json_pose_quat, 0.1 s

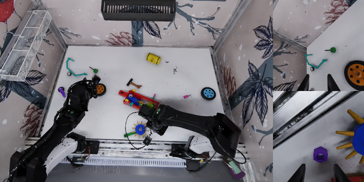R 106 -115 45, 0 -2 -100, 54 84 -1, 46. L 319 270 192, 94 12 -31, -14 -69 -70, 28. Camera -100 -22 908, 45 3 -89, 4 -100 -1
{"right": {"position": [0.106, -0.115, 0.045], "rotation": [0.001, 0.282, 0.959, -0.008], "gripper": 0.046}, "left": {"position": [0.319, 0.270, 0.192], "rotation": [0.272, -0.760, 0.281, -0.519], "gripper": 0.028}}

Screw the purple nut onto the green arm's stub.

{"right": {"position": [0.105, -0.113, 0.029], "rotation": [0.006, 0.287, 0.958, -0.003]}, "left": {"rotation": [0.272, -0.760, 0.280, -0.520]}}
